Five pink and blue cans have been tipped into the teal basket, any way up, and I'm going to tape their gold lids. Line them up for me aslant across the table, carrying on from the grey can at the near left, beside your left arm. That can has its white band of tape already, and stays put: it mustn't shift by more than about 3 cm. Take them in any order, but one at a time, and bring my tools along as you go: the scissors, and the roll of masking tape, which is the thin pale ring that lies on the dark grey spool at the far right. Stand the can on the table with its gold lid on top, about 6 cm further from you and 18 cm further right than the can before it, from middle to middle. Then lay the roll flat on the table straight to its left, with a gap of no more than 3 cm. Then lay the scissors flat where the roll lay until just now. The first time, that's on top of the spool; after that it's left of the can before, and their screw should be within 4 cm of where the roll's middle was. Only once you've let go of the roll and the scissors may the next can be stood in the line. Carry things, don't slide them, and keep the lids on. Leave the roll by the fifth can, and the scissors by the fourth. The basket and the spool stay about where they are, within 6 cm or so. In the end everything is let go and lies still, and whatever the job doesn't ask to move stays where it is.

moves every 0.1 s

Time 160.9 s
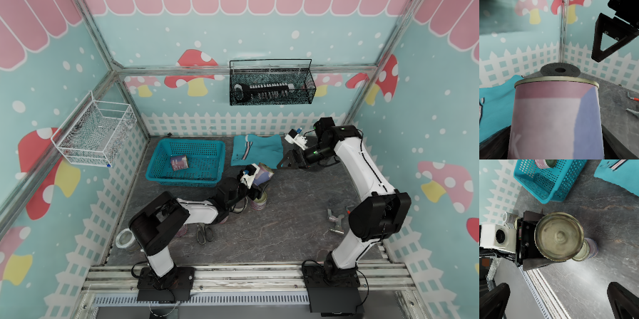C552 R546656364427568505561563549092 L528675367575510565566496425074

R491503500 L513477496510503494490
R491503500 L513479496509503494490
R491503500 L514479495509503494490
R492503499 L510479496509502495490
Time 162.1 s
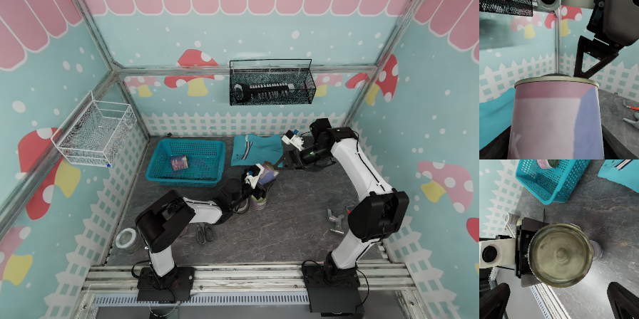C552 R543657364425566504560564548092 L533670366577501564564499423074

L499495499
L499497500
hold
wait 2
R491508501
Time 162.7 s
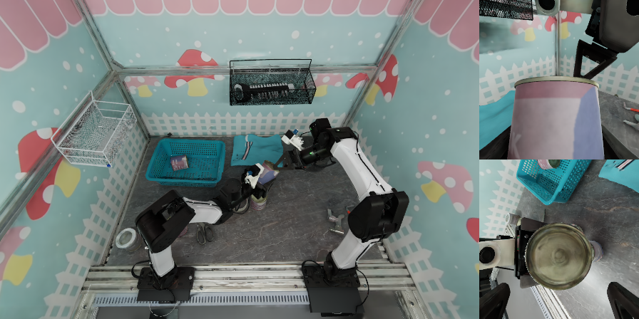C552 R543657364425566504559565548092 L533669366577500564564500423074

R481516502
R475521503
R477518505
R483513509504502499500 L500502500
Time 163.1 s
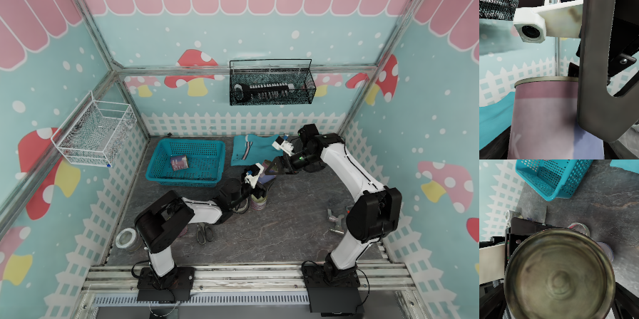C552 R535664363425566499558567547092 L533669366577499564564500423074

R487510510505502499500 L500503500
R490508510505502498500 L500503500
R492508509504502498500 L500503500
R494507508504503498500 L500502500
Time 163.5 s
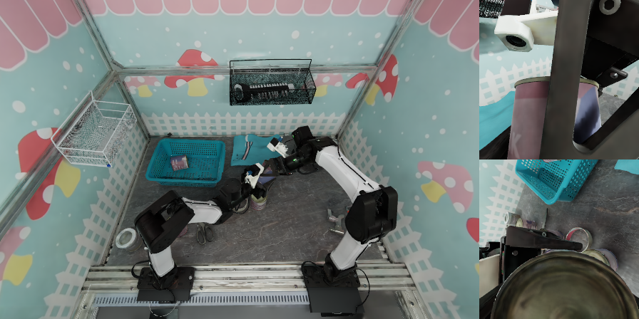C552 R530667364424565500557567548092 L533669366577500564564500423074

R496508507503503498500
R496508507503502498500
R496505507503502498500
R496505507503502498500
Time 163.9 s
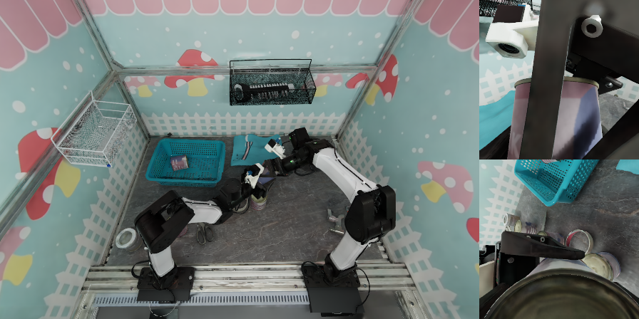C552 R528669364424565501557567548092 L533669366577500564564500423074

R499505506503502497500
R501505506502502497500
R502503506502502497500
R503503505502502497500
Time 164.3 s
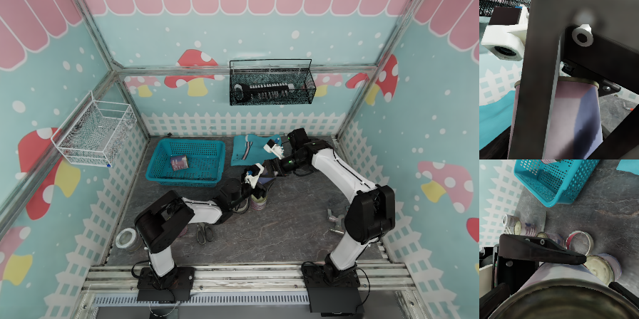C552 R527669364424565501557566548092 L533669366577500564564500423074

R503503505502501497500
R503503505502501497500
R502502504502501498500
R501502504
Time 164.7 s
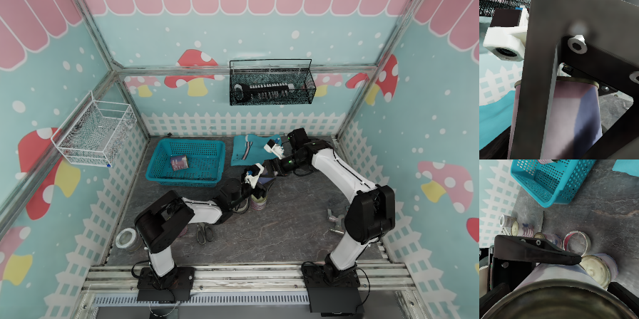C552 R528670365425566503559565548092 L533669366577500564564500423074

R501501503
hold
hold
hold
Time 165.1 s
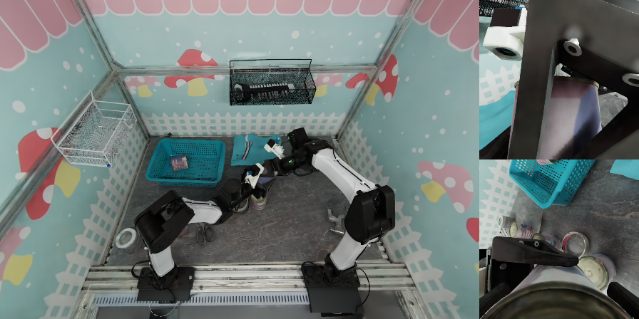C552 R528670365425566504559564549092 L533669366577500564564500423074

R500500500500500500460
R500500500500500500460
R500500500500500500460
R501501501500500500460
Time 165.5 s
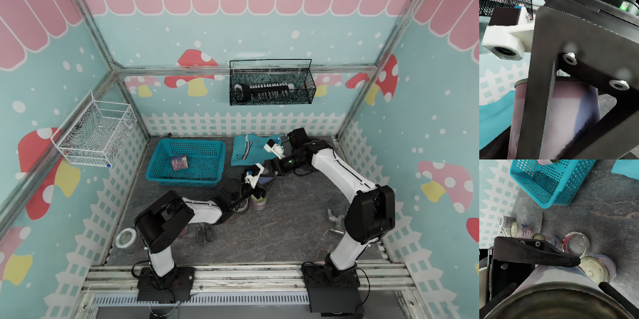C552 R528670365425566503559564549073 L533669366577501564564500423074

R500501500500500500460
R500501500500500500460
R500501500
R501501501
R500501501
R501501500
R500501500 L500500500500500500521
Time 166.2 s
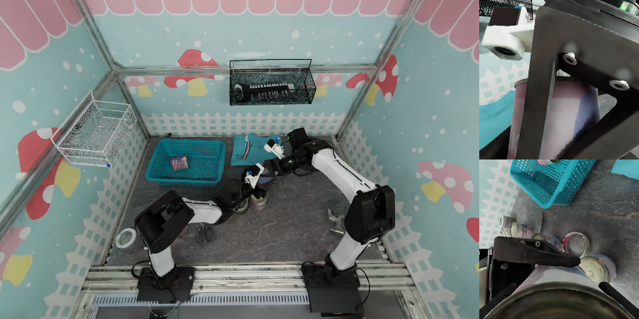C552 R528670365425566503559564549073 L533669366577501564564500423074

L500501500500500500521
L500500500500500500519
hold
R500497499
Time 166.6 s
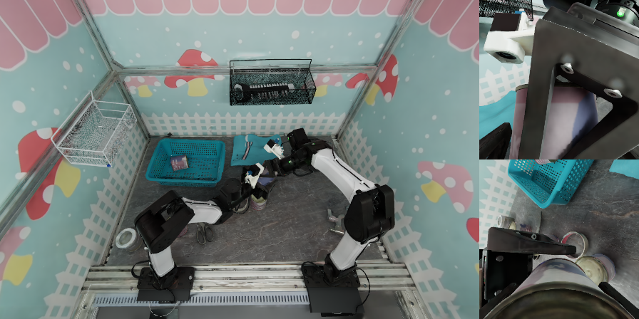C552 R528671365426567503560564548073 L533669366577500564564500423093

R500497499
R500497499
R499497499
R499497499 L495501495
R499497499 L489501491
R500497499 L480502484496499501500
R500497499 L474504479493497502500
R504501500501501499490 L472506479486493503500
